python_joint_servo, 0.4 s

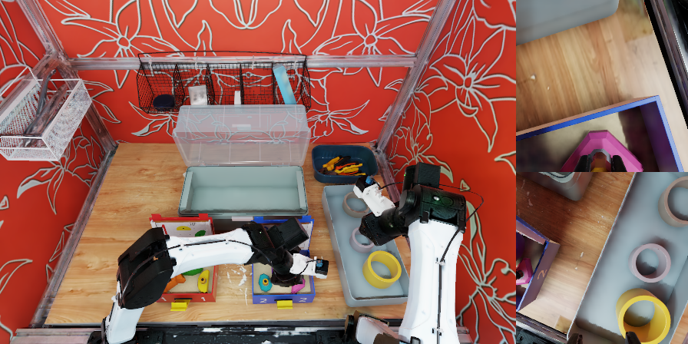R joints -17 66 82 -87 -17 -41, 213 -323 254, 37 18 -91, 43 -90 0, 25. L joints -66 118 90 -35 18 35, 155 -167 72, -11 -51 -85, -97 25 -3, 15. Camera -132 -56 877, 64 1 -76, 0 -100 -1
right.servo_j([-0.298, 1.159, 1.424, -1.519, -0.291, -0.715])
right.gripper.move(0.025)
left.servo_j([-1.145, 2.061, 1.571, -0.608, 0.319, 0.612])
left.gripper.move(0.015)

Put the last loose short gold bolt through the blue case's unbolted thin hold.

right.gripper.move(0.026)
left.servo_j([-1.144, 2.069, 1.566, -0.598, 0.321, 0.606])
left.gripper.move(0.000)
